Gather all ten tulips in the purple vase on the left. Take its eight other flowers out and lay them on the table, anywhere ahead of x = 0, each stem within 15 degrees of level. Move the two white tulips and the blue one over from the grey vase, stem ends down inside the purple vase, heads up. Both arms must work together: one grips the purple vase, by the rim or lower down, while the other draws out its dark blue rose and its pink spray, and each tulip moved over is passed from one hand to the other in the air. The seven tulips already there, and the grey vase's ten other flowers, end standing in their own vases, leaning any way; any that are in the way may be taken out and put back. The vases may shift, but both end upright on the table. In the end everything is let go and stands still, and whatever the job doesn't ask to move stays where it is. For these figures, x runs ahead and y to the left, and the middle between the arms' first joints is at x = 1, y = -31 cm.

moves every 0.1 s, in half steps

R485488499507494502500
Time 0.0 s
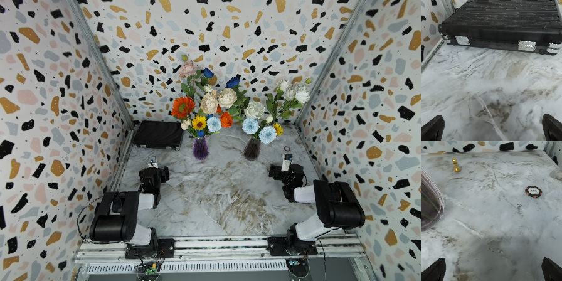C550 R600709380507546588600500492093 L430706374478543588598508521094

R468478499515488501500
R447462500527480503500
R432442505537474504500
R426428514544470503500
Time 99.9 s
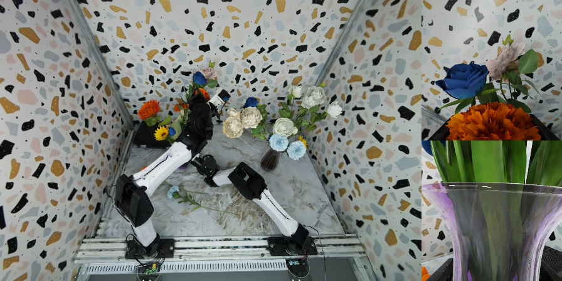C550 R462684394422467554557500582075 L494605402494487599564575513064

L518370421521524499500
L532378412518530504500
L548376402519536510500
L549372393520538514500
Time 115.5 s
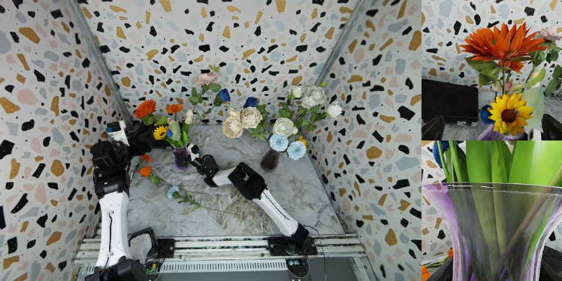C550 R461684393422467553557499582075 L436630370523506597591464480093

L500414511539474473500
L487436511529478481500
L481460511519482489500
L479476512512488493500
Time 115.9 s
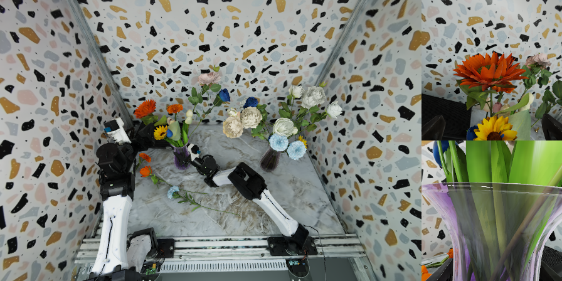C550 R461684393422467553557499582075 L437622370516493599589458483093

L484484510508492497500
L488488508506494498500
L491490510506496500500
L493492509
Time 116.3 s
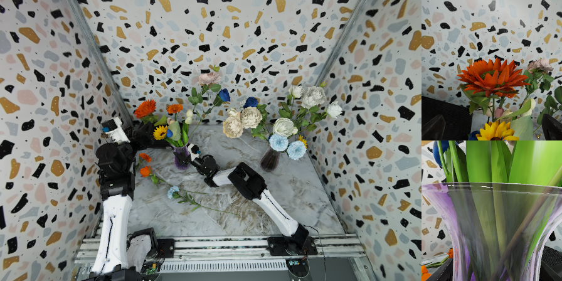C550 R461684393422467553557499582075 L436621371513491599589458484093

L494494508
L498498505
hold
hold
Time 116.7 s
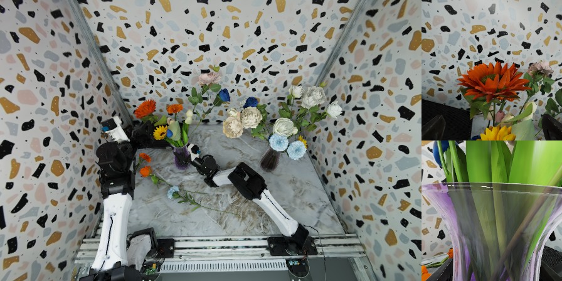C550 R461684393422467553557499582075 L435620372513489599589458484093

hold
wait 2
L505502519
L509502537
L513498559
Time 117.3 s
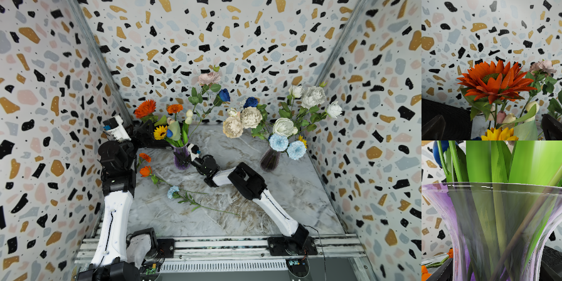C550 R461684393422467553557499582075 L436622375513491599589457485093

L515484560
L508472546506498500500
L505456532511496502500
L503452526511496502500
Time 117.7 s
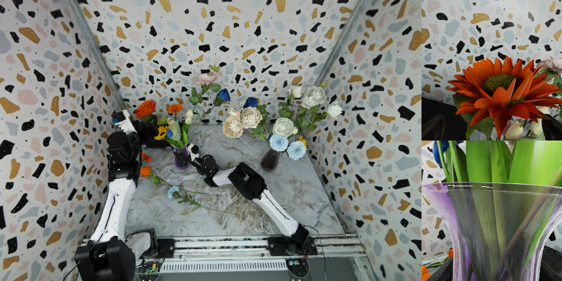C550 R461684393422467553557499582075 L437624384513494599588456486093

L504460530510498503500
L504470528507498502500
L502474516507498502500
L504472511507500502500
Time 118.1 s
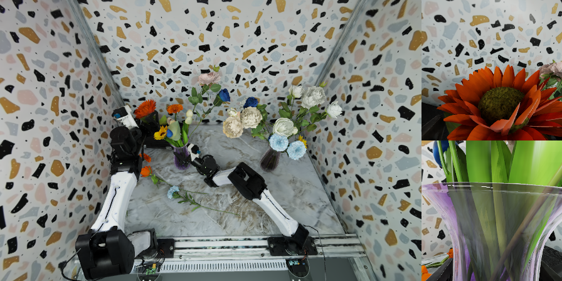C550 R461684393422467553557499582075 L438623389512494599589456486093

L504468511508500504500
L505468515508500504500
L506472517508500504500
L506474517507500502500
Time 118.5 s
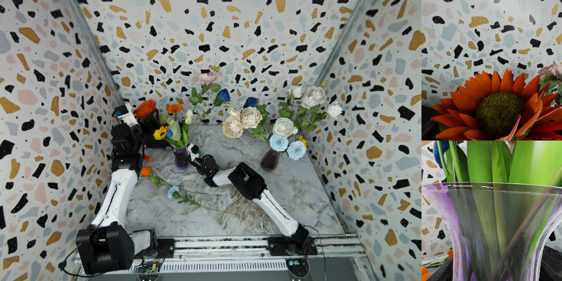C550 R461684393422467553557499582075 L438623391512493599588456486093

L504472511508500504500
L504472505508500504500
L502472499508500504500
L502472499508500504500
L504472499508500504500
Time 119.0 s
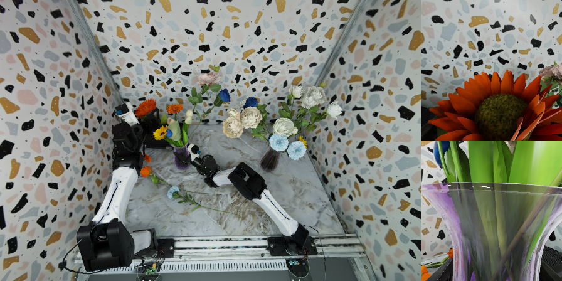C550 R461684393422467553557499582075 L438623392513493599588456486093

L504472499508500504500
L502474499505500502500
L502486499
hold
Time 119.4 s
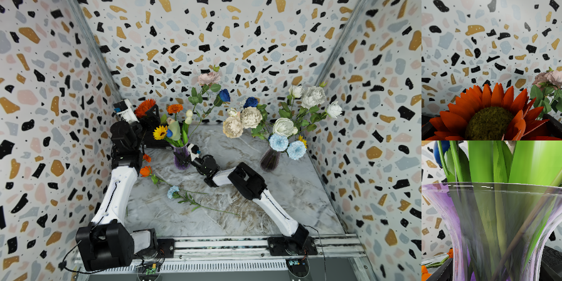C550 R461684393422467553557499582075 L438618392513489599589457484093

L501508502
L501510502
L501510502
L501508502
L501508502
L500508500
L500506500
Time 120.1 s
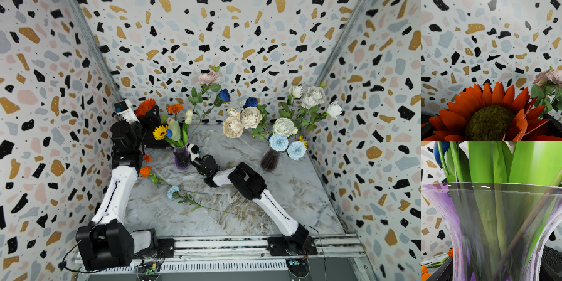C550 R461684393422467553557499582075 L439619392513490599589457484093

hold
L500502500500500500495
L500502500500500500495
L500500500500500500490
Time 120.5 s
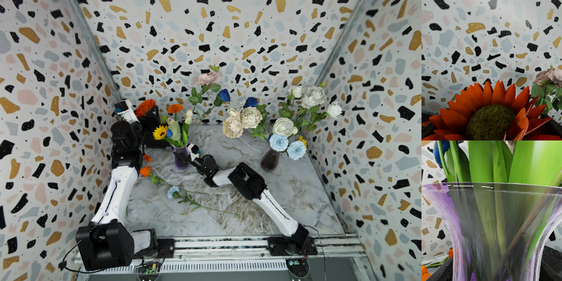C550 R461684393422467553557499582075 L439619392513490599589457484087

L500500500500500500490
L501500502500500500490
L501500502500500500490
L499500503500500500495
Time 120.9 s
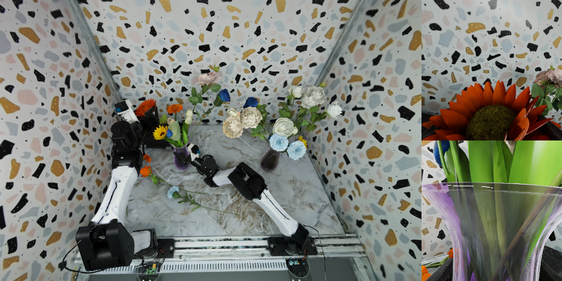C550 R461684393422467553557499582075 L439619392513491599589457484080

L499500503500500500495
L501500502500500500495
L501500502500500500505
L507476502499498504500
L514450503500494511500
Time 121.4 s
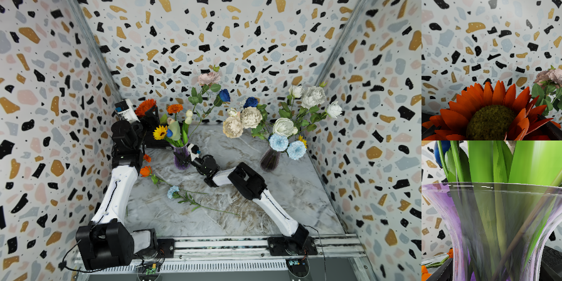C550 R461684393422467553557499582075 L439618393513491599589458485080

L518410498499492515500
L519380487500488519500
L512372474500486519500
L508384469498484518500
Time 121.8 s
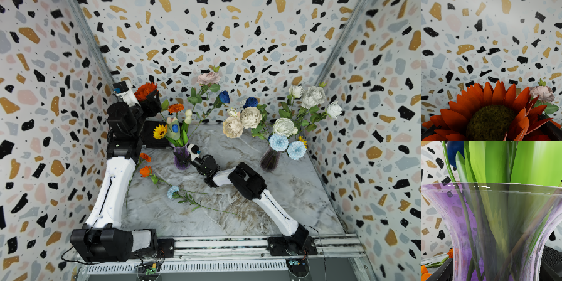C550 R461684393422467553557499582075 L444596391511488599593466486080

L512404464495482517500
L521414463494480519500
L535424460493476522500
L542428457493474522500
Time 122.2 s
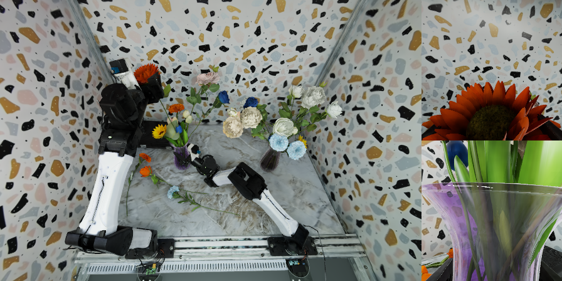C550 R461684393422467553557499582075 L452577385506485599596475490080

L544436450495474523500
L540442445495472523500
L529444432499476520500
L523442422502482518500
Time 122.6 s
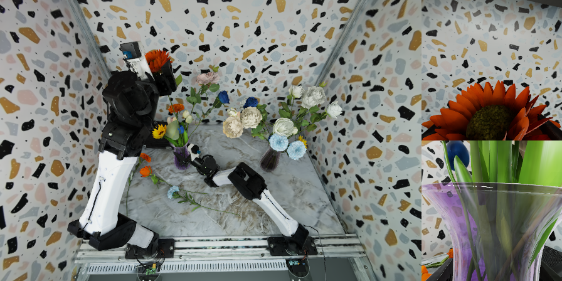C550 R461684393422467553557499582075 L463562375503481598598483494080

L513444412506486517500
L513442406510488516500
L517440407512490515500
L519438406512492515500
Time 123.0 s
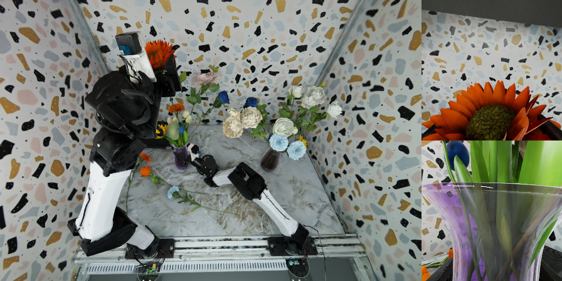C550 R461684393422467553557499582075 L469551359504473596599489493080

L516450414508492512500
L515466422504490511500
L508482446500490511500
L505514456489490504500
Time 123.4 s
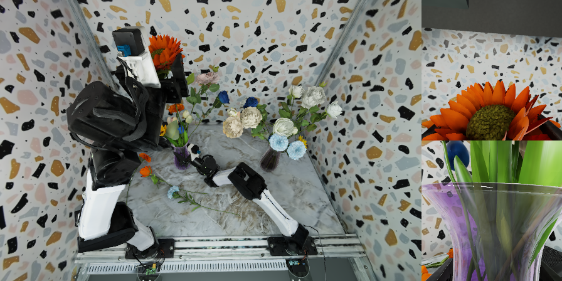C550 R461684393422467553557499582075 L476545346507470595599494491080

L503540456479494495500
L507550461476496494500
L486562473473494489500
L466574489470490487500
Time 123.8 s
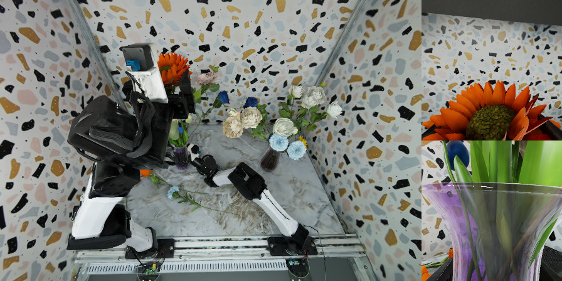C550 R461684393422467553557499582075 L479552340507481598599491491080

L466566495475492490500
L463572503478494491500
L462580514478494493500
L469576515480496497500
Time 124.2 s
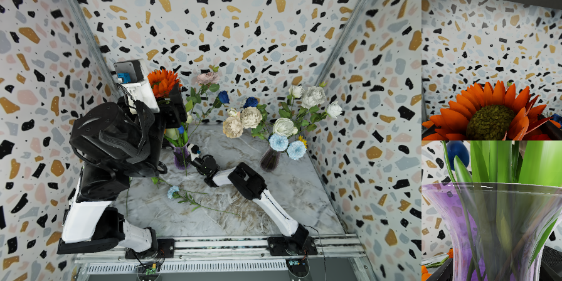C550 R461684393422467553557499582075 L472561340501491600599485498080

L466578518479498495500
L469584520476502494500
L465596521475502494500
L479574512481504494500
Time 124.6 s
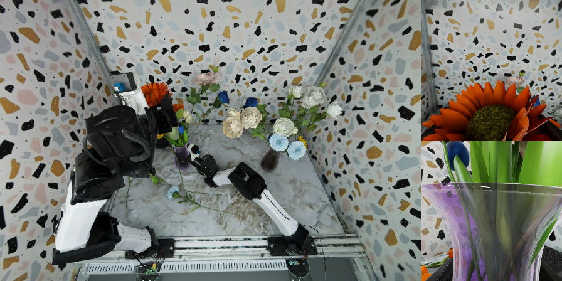C550 R461684393422467553557499582075 L465571344495500600598483505080

L481574511481506494500
L476576515480504490500
L465588521476500492500
L479568512482504492500
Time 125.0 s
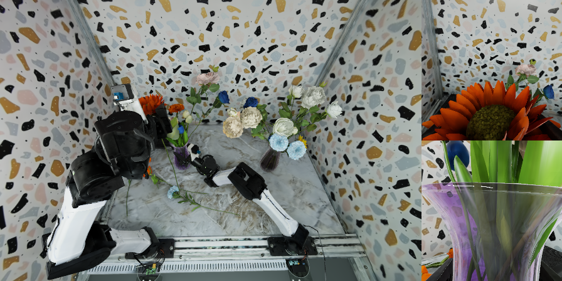C550 R461684393422467553557499582075 L459582347492510599598481509080

L482568509481506490500
L477572513481506488500
L466584517477502489500
L480564509483504489500
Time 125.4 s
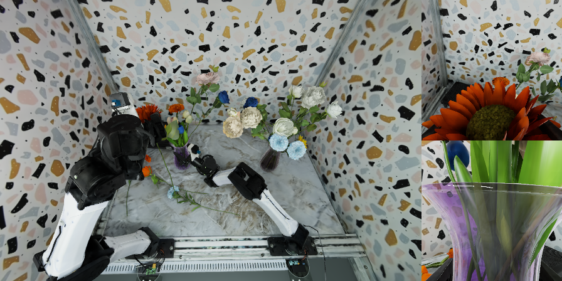C550 R461684393422467553557499582075 L453593350490520598597479514080

L486562509483508489500
L481568511483506487500
L467580516479502488500
L486556509487504488500
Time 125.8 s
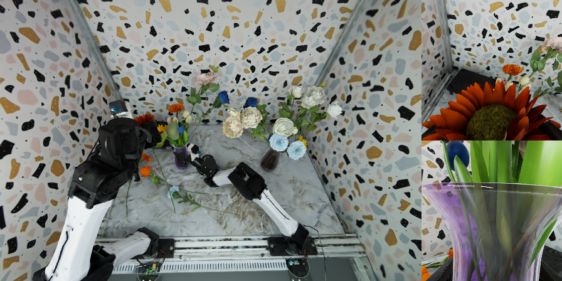C550 R461684393422467553557499582075 L447604352488530594596478519080

L491552512486506486500
L486558514486506484500
L471572519483502483500
L485554512488504485500
